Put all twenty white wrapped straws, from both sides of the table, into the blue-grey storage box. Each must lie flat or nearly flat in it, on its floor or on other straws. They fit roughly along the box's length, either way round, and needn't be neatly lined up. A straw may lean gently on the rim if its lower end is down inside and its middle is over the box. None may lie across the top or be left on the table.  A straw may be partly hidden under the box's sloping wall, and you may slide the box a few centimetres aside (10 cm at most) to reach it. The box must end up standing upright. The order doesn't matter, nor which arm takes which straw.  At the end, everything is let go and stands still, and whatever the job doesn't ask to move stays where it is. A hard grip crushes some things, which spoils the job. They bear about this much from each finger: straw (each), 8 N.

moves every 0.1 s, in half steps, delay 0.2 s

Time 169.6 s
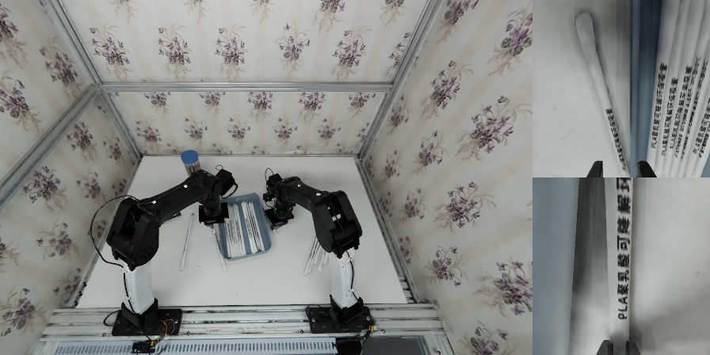C549 R513711365480598490588522542007 L452696356498600494598503520020

R523396512 L384506477508536497500
R513392506 L431524488508530497500
R509402496 L465534498508526499500
R510428488 L489526504510520498500
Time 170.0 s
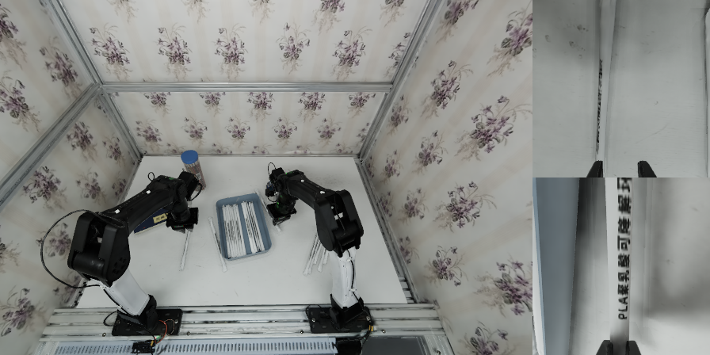C549 R515701368481597489588522542007 L430697351500600494600501510020

R510444490 L496512509510514498500
R497454486504504499500 L500502510510510498500
R485454484508506499500 L499500506508506499500
R457456467511512494500 L498500502506504499500
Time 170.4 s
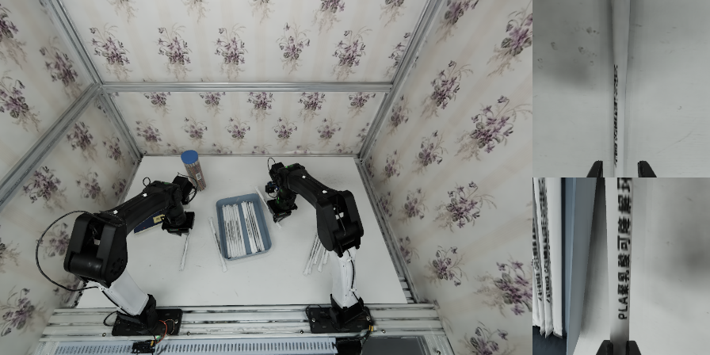C549 R516699367482597486588522541007 L430700351500600495600500505020

R434456451514516487500 L498500500504504499500
R410460431518526478500
R399466427521536472500 L498496500
R408472434521540472500 L498496500
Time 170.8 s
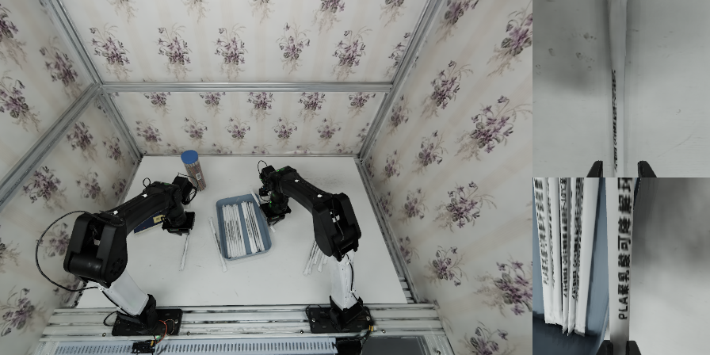C549 R505697359487598488590517541007 L430700351500600496600500503020

R420472450522542474500
R453486478517536483500
R486508499512532486500
R512508508508524488500
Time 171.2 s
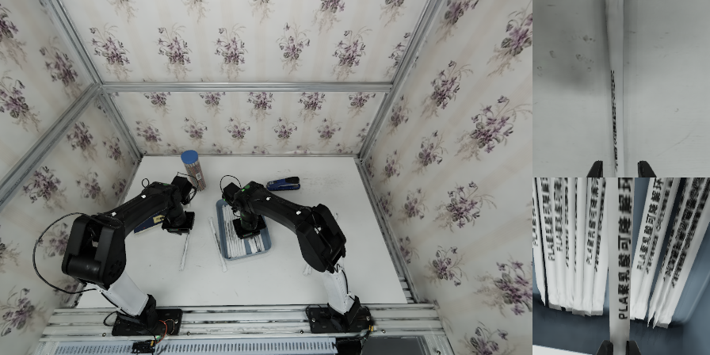C549 R487696345498600496595503532007 L430700351500600498600500502020

R515500514509518492500
R510496512507512495500
R510494510507508495500
R510494510508506497500
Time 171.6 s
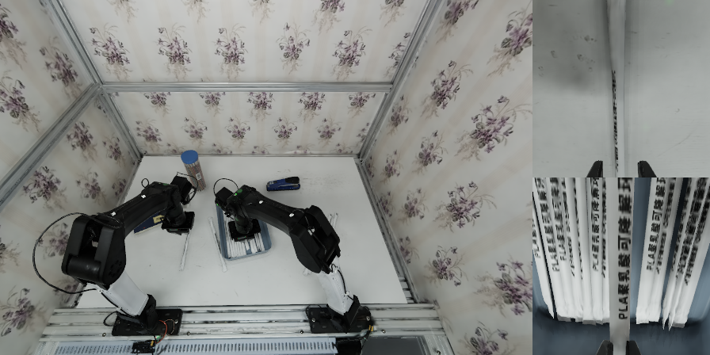C549 R487697345501600497597500526007 L430700351500600498600500502020

R510492510508506497500
R507492507506504497500
R505492505
R503492504
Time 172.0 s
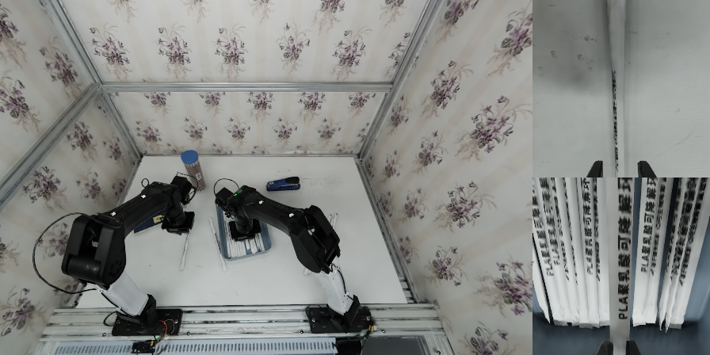C549 R488698346502600498597498524007 L430700351500600498600500502020

R502492502
R500492500
R500492500
R500492500
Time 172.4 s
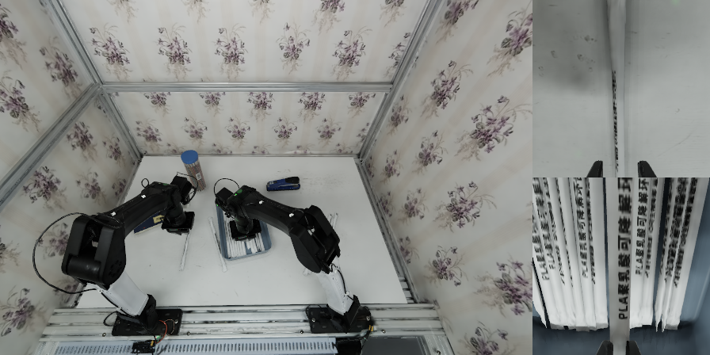C549 R489698347504600499597497523007 L430700351500600498600500502020

R500492500
R500492500
R498492500
R498492500
R498492500
R496492503
R496494503
R496496501
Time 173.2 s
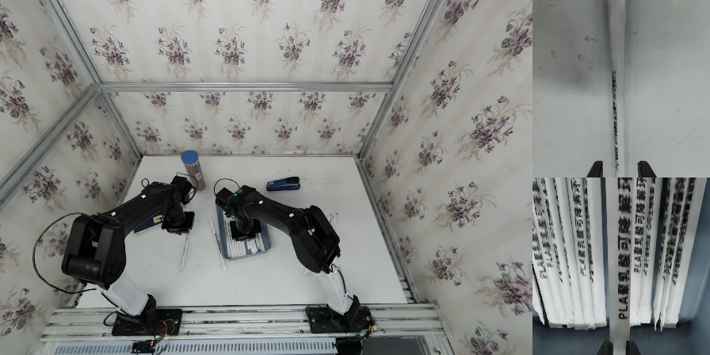C549 R489697346504600499597497523007 L430700351500600498600500502020

hold
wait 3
R498514500 L498522500
R498530500 L498542500
R498548500 L498560502
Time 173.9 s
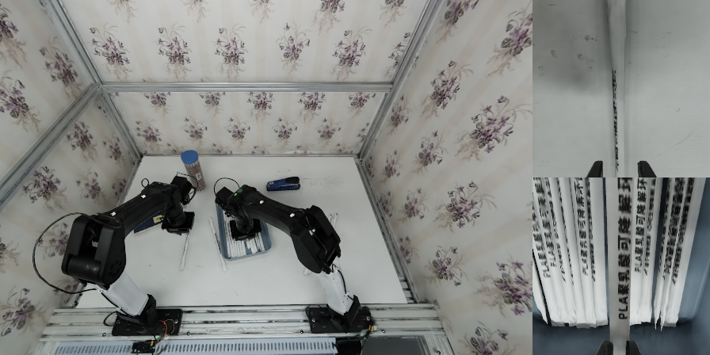C549 R489697347503600500597497523007 L430701351500600497600500502020

R502566498 L502568510
R502562498 L503558516506500499500
R500556498 L504546520508500499500
R498544500498500500509 L504530522510500498500
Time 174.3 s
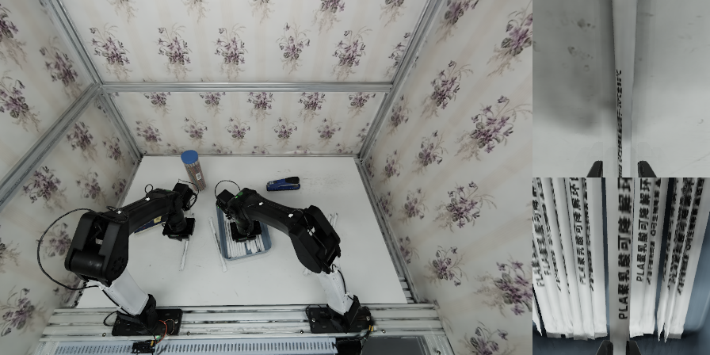C549 R489702347502600500597498523007 L429709348500600494600500503020

R500538498498500498509 L504522520508500499500
R503520495497502496506 L503514516
R507504493495502495500 L502510512
R536478483495506495507 L502510512
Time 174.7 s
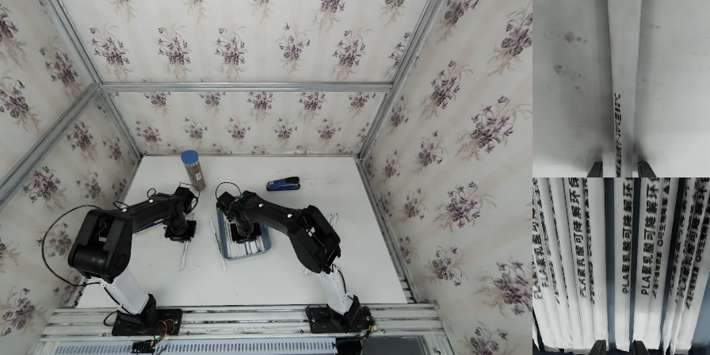C549 R488703347500600502597499523015 L429712350500600497600500503020

R561454477495512495507 L502510512
R605448464497524496500 L502510512
R640456454495534497500 L502510512
R661482446493544495500 L502510512504500499488
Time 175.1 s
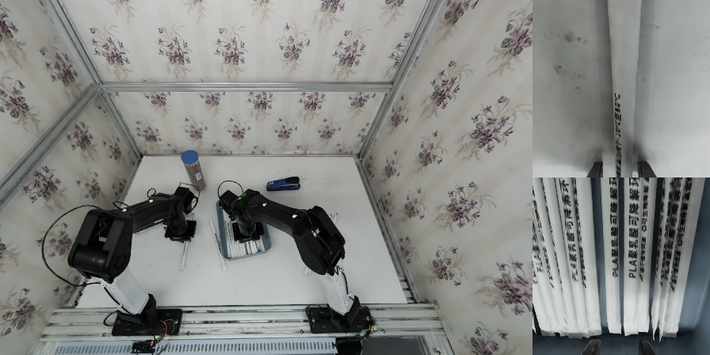C549 R497695344500600502598500517022 L429712350500600497600500503020

R659500446493548493500 L502510512504500499488
R653514447493550495500 L502504512502500500493
R647518448493550495500 L501498508
R647522450495548495500 L503480508
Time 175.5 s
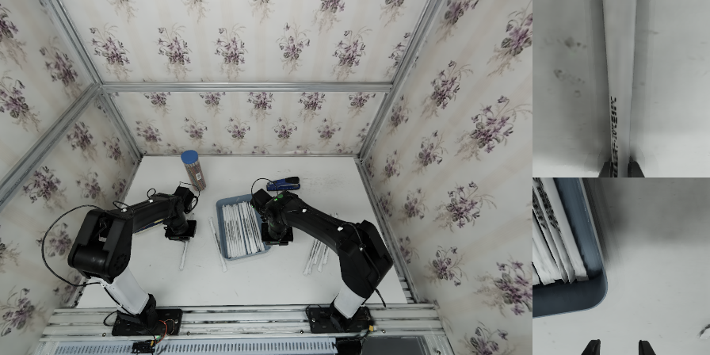C549 R524691337500600501600500492022 L429712350500600498600500503007

R647526448495546497500 L503462508
R637534450493538495500 L523426512502498500500
R625540452493530495500 L542396517502496500500
R585544464491514494500 L586394523502490500500
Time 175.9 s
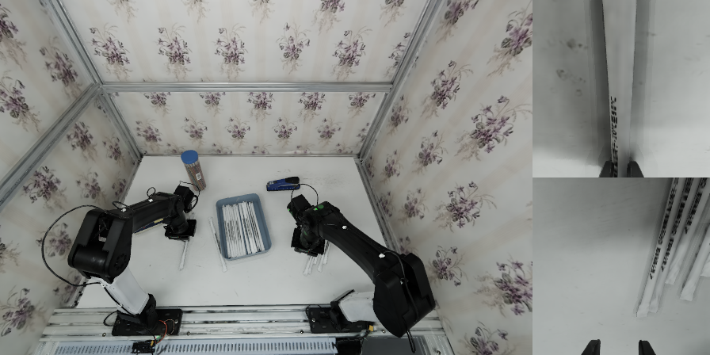C549 R545692331499600502594501467022 L429709351500600497600500503007

R554548472491502494500 L622406522500484500500
R523538483493494495500 L643444516496474501500
R511528492495494497500 L647480516491466504500
R506518497497496496500 L630506511489464504500
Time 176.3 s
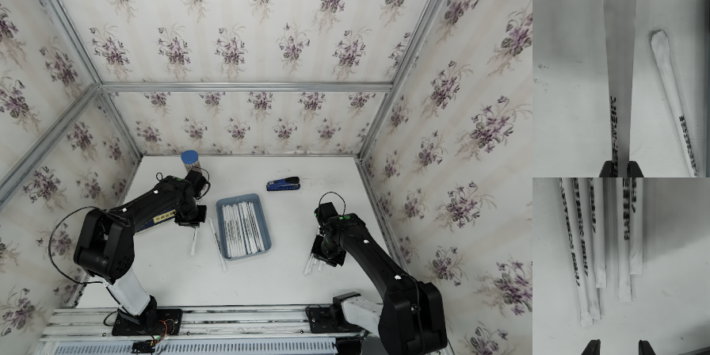C549 R556697326501600500591499460022 L451695359502600502600498506007

R506516497497496496500 L617510515492466503500
R505516495495496497500 L577510508494472503500
R505516495495496497500 L548508505496478503500
R505514495495498497500 L520504496496486503500
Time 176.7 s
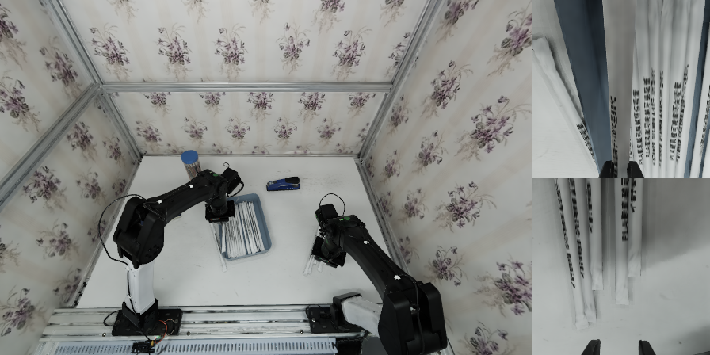C549 R556697326500600501592500461022 L469698362501600499599499516007

R505512495 L509496494498492502500
R504508497 L507492495
R502504498 L506490497
L506490497
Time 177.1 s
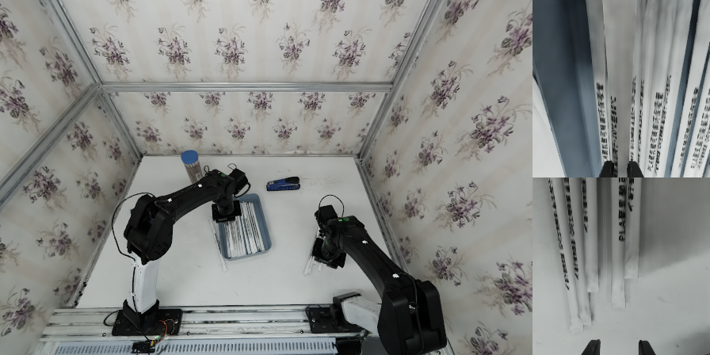C549 R557698326502600499592498462022 L470699363500600498598500522007

L506490497
L506492497
L504496497
hold
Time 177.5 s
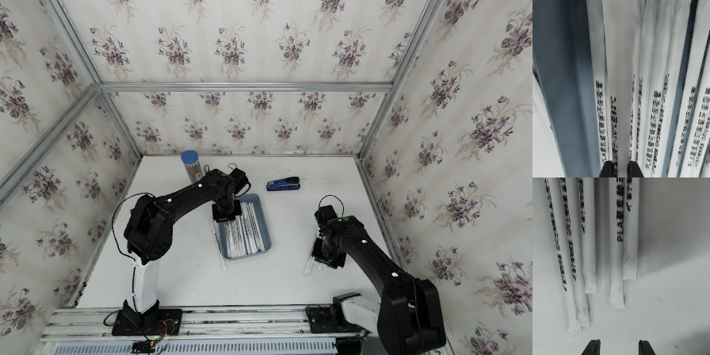C549 R557699326502600499592498462022 L471698362500600499597500522007

hold
hold
hold
hold
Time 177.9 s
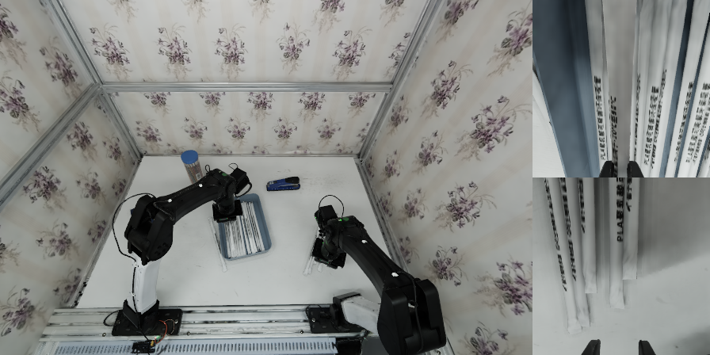C549 R557699326502600499592498462022 L471698362500600498597501522007

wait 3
R500516500 L500512500
R500530500 L500526500
R498544500 L500542500
R498548509 L498556498
R495540515507500503500 L498552498
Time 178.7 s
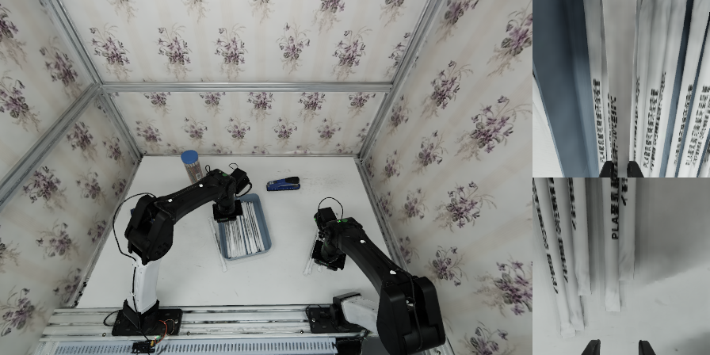C549 R557704323503600496592496462022 L471701362500600498597501522007

R495532517509500502500 L500542502
R493520520509500502500 L501526504502500498513
R495516517507500503500 L500516502502500498513
R495514515506500501500 L500498498500500498508
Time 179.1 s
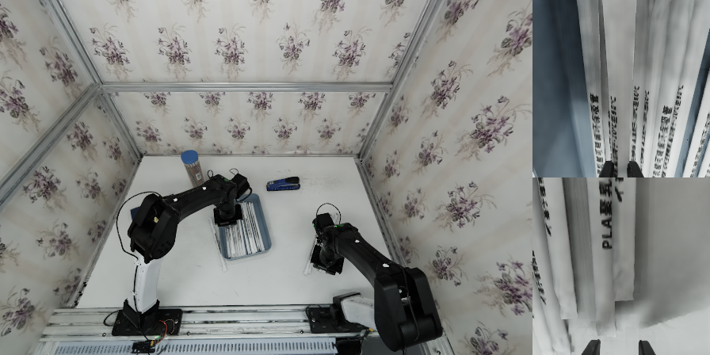C549 R557709324503600496592496462022 L471706362500600498597501522011

R496514511 L499482494
R498512509 L491448496500498498500
R498512511 L484416499501496494500
R498510509 L454422502507490482500
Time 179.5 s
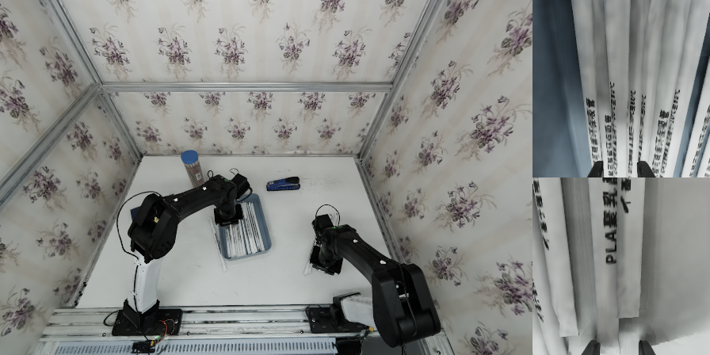C549 R557711324502600497592497462022 L471705362499600498597501522019

R497510507 L420434505509482470500
R497510507 L399460506511478461500
R499510506 L405482514514480457500
R499510508 L450508515516490465500
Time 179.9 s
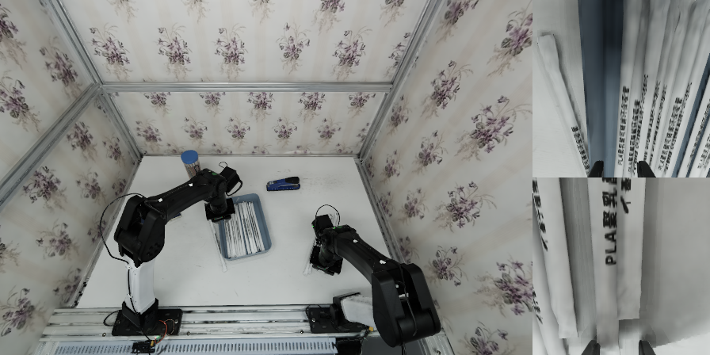C549 R557711324502600497592497462022 L456696363509600501593492535019

R499510508 L486520515513500473500
R497510507 L515510514514508479500
R497510507 L520496510513510483500
R497510507 L518490507510508488500
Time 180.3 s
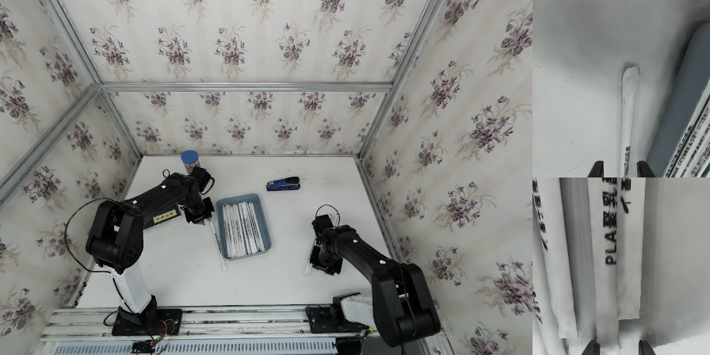C549 R557711324502600497592497462022 L450700364517599504590483540019

R499510506 L513486504508506490500
R499510506 L510488500506506491500
R499510506 L510488500506506491500
R497510507 L508488499505506493500
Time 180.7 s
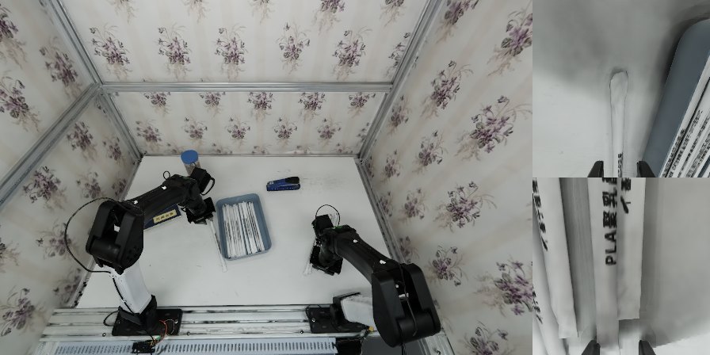C549 R557711324502600497592497462022 L451701365520598505590480538019

R497510507 L506488501505504495500
R499510506 L502492502
R499510508
R499510508
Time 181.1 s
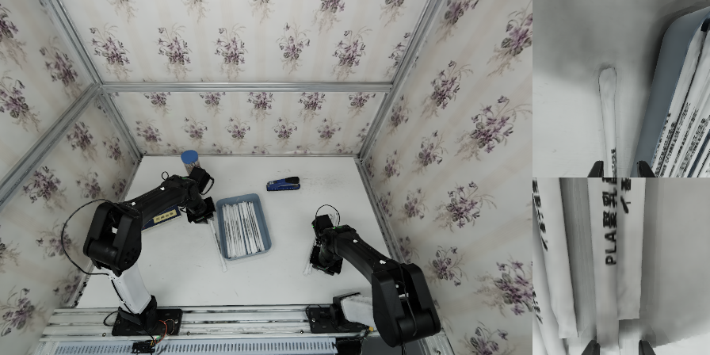C549 R557711324502600497592497462022 L452699365523597507590476536019

R497510507
R497510507
R497510507
R499506506502502502486 L498522500
R499504506502502502486 L500544500
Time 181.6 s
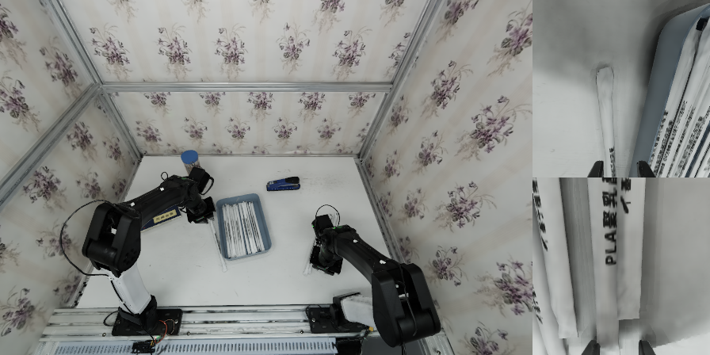C549 R557711324502600497592497462019 L452699365523597507590476536019

R499498506502500500493 L500560502
R502492502 L501568506
R500474502 L502564510
R501454504 L502560510
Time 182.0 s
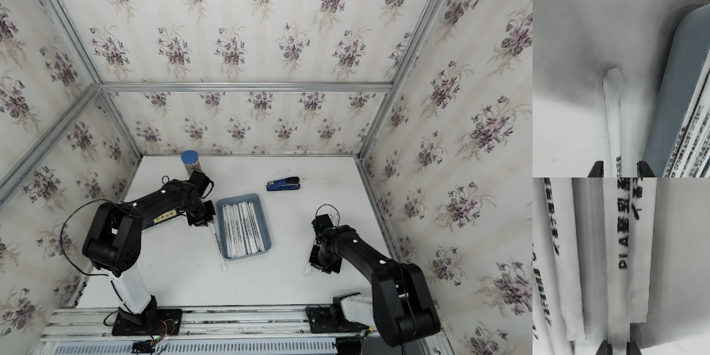C549 R556711325501600498592498462007 L452705364523597508590476536019

R474420515502494500500 L502544510
R448396526504488501500 L501534508
R407404534504474501500 L501526504
R384428532498466498500 L500524502
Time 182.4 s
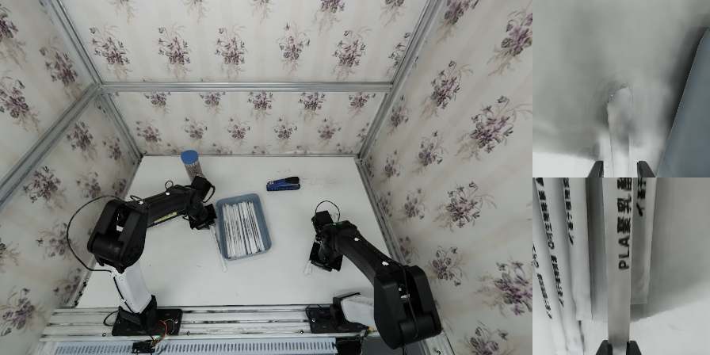C549 R553702328502600499594498465007 L452710365523597509590475535019

R369462530493458497500 L500522498
R365480537496454499500 L499522496494498503500
R362488544500452500500 L499522496494498503500
R358490547500450502500 L499522496492498503500
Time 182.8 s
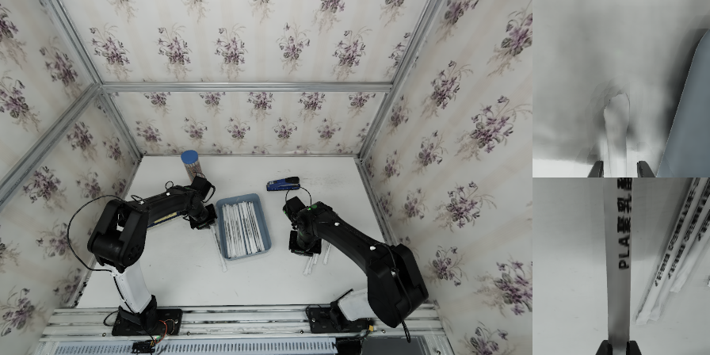C549 R532695334503600499599496490007 L452710365523597509590475535019

R366496545501454504500 L499520496494498503489
R377502541501458504500 L498510498496498501489
R414508528501470504500 L498504498496498501494
R440512517498480502500 L500496498
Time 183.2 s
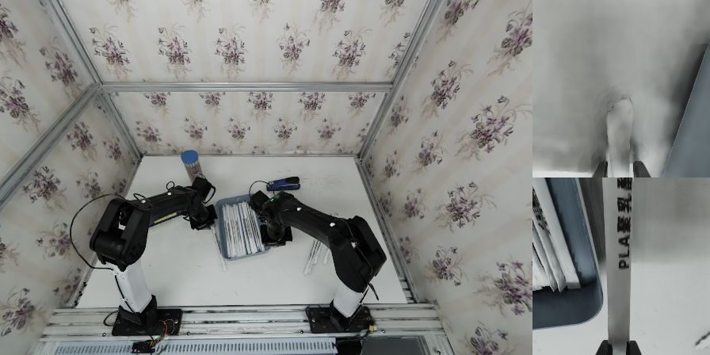C549 R508696343504600500599496515007 L452712365523597508590476535008

R469506506498488502500 L493478497
R479498506501494504500 L489458496
R485492505501496506500 L486422499
R485490505501496506500 L487386505
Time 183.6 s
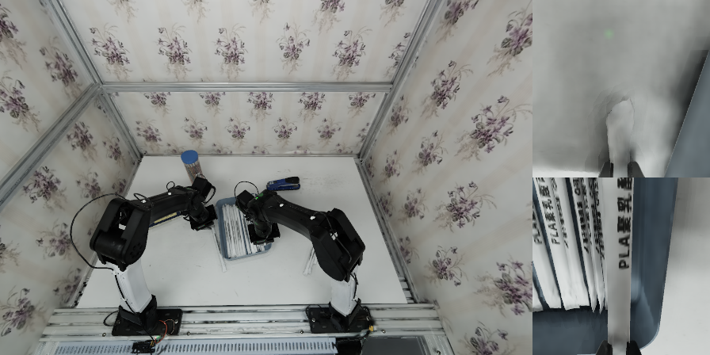C549 R505698343505600499598495520007 L452711364522597506590477536007

R485490505501496506500 L489382508
R483490505501496506500 L490396502
R484492503 L490436492
R490496500 L490464488
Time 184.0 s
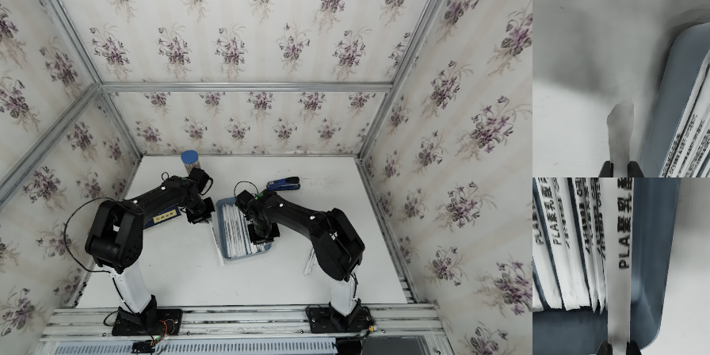C549 R504697344504600500598497521007 L451697367522597508590476537007

R495500497 L492474491
R498502498 L496472499
L496472503506502499500
L497472505506502499500
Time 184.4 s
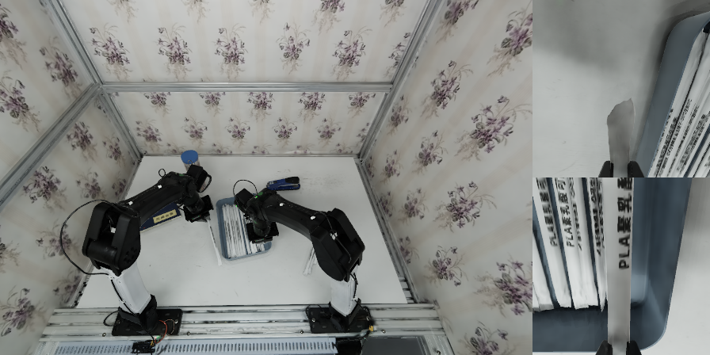C549 R503697344502600500597498522007 L450697365521598504590478537007

L499472506508502499500
L499478506506500497500
L501488504
hold
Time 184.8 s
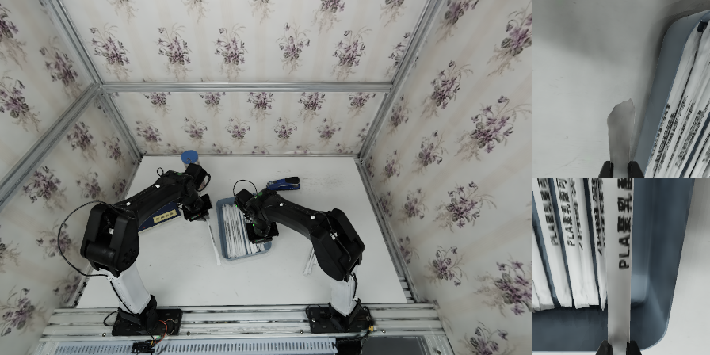C549 R503697344502600499597498522007 L449693365522597507590477536007

hold
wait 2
R500516500 L512504508498502502500
R502530500 L523504516499504506500
R504548497 L552508537495510517500
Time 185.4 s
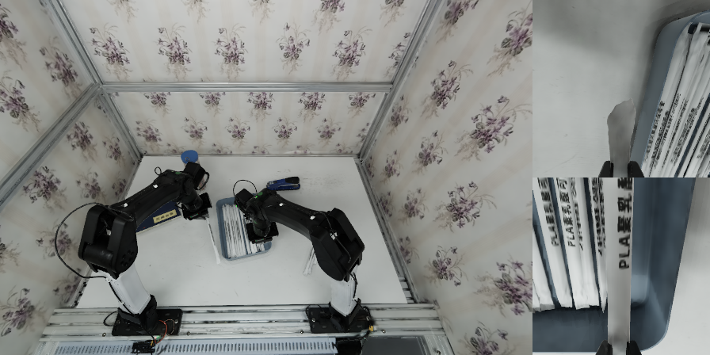C549 R502698345502600500597498522007 L450692366523597508590476536007

R507562495 L574522549489516528500
R506554497 L585536553483518538500
R502542500 L578544549480518544500
R500524500502500500513 L544546527481510540500
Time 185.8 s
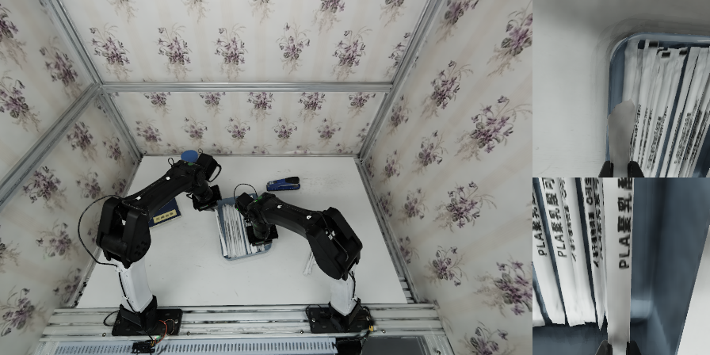C549 R503705344503600499597498522007 L463691376518598507595481527007

R502516498502500500512 L515546505484502533500
R505498495500500498507 L487538482484498525500
R509486494 L477528484489494518500
R511454494 L482524489492494514500
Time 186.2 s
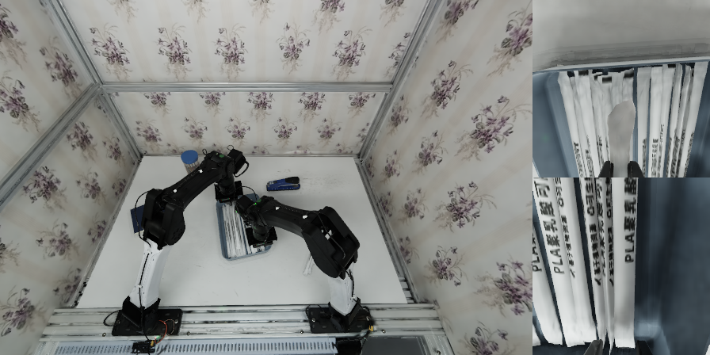C549 R502706345501600500597499523019 L472695381506600501598494520007

R509422496 L486524492494494513500
R508416497 L487524494494496511500
R513424492 L489524496494496511500
R520448486 L491522498496496509500
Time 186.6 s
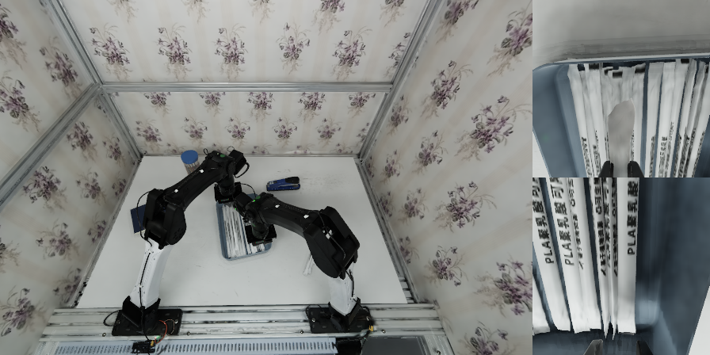C549 R500700346501600500597499523019 L471695380504600500598496521007

R520466486 L496518499497498507500
R531474494500504500500 L498508498
R545476500502506502500
R587476506502516502500
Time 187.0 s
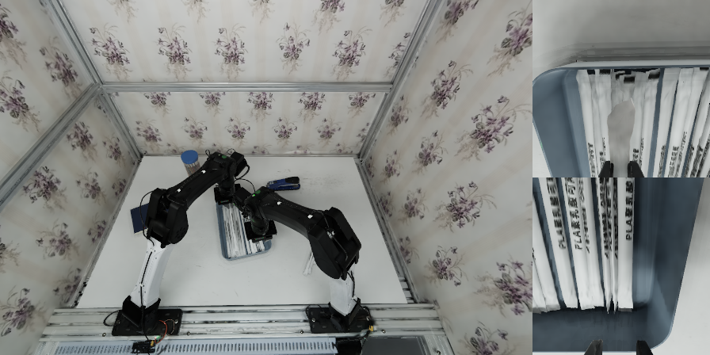C549 R502696345503600498597497523019 L470697380500600498597500523007

R627482515502526500500
R659484525502538502500
R668486530504544501500
R672488529504548501500
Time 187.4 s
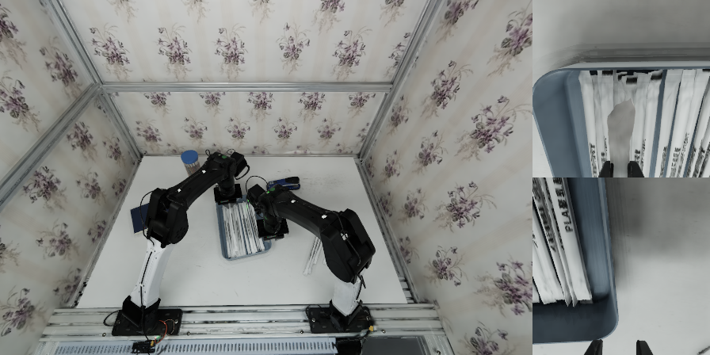C549 R522695348503600497600498506019 L469697380500600498597501523007

R670490528506548499500
R669492526504544499500
R671494523504542497500
R652500519504532497500
